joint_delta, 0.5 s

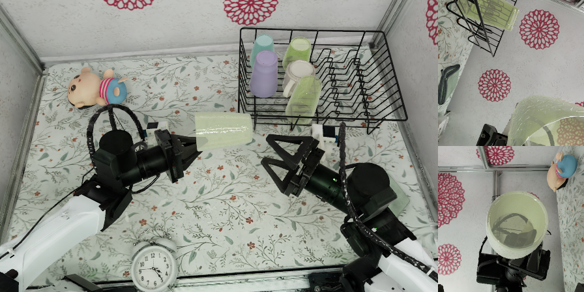R joints 23 42 22 18 -28 91, 237 -113 268, 62 78 -1, -1 0 -100, 93. L joints -29 78 37 30 37 -104, 291 26 227, 39 -91 -15, 37 0 93, 6. Camera -40 -3 835, 47 -1 -88, -7 -100 -2

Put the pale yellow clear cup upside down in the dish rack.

R502513507498503495501 L500500500504502499494
